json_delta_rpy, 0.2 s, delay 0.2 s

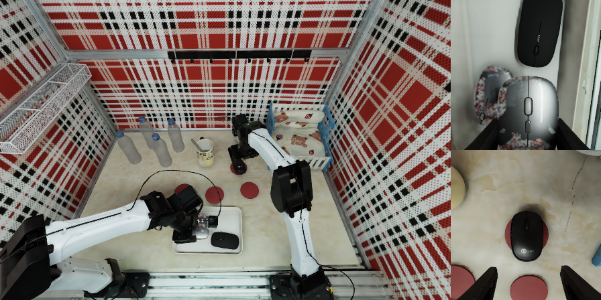R 477 -121 101, 24 8 -97, 32 -95 0, 64. L 157 58 83, 1 -28 -96, -100 -1 -1, 53. Camera -49 -60 796, 64 1 -77, 1 -100 0

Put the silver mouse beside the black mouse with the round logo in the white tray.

{"right": {"grip": 0.75}, "left": {"position": {"x": -1.2, "y": 2.9, "z": -15.1}, "rotation": {"roll": 0.8, "pitch": 0.6, "yaw": 0.2}, "grip": 0.15}}
